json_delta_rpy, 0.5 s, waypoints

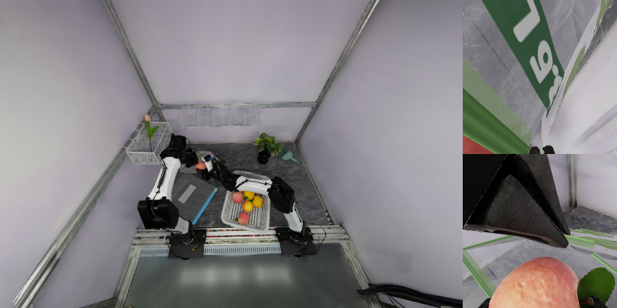R 337 236 217, 57 79 -21, 77 -61 -18, 67. L 383 270 241, 52 -25 -82, 84 34 43, 1. Camera -115 66 884, 64 -2 -77, -2 -100 0

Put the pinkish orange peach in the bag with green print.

{"right": {"position": {"x": 13.4, "y": 8.2, "z": -10.9}, "rotation": {"roll": -3.0, "pitch": 10.7, "yaw": -10.1}, "grip": 0.57}, "left": {"position": {"x": -5.0, "y": 0.1, "z": 13.9}, "rotation": {"roll": 0.1, "pitch": 2.7, "yaw": 0.0}, "grip": 0.00}}
